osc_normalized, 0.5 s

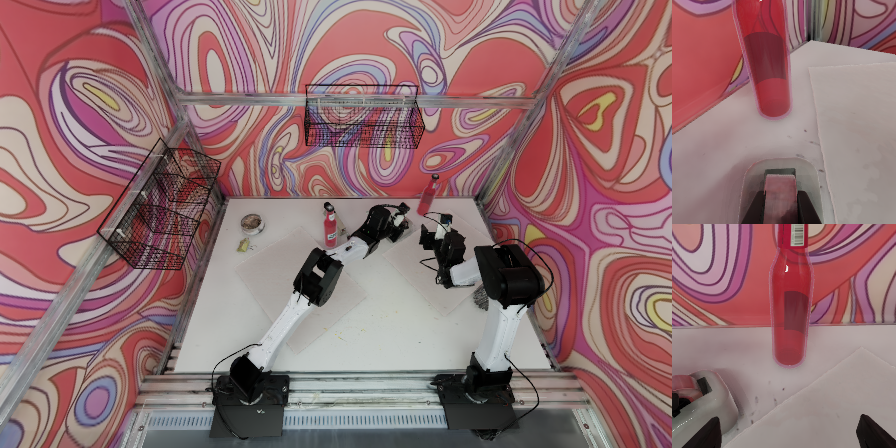R 505 -288 93, 98 -3 -20, -3 -100 0, 78. L 554 -185 67, 60 -74 -31, -80 -60 -12, 16. Camera -130 82 883, 64 -1 -77, -1 -100 1

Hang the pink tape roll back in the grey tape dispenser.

[0.000, 0.000, 0.000, 0.000, 0.000, 0.000, -0.67, 0.000, 0.001, 0.001, 0.000, -0.004, 0.001, 0.23]
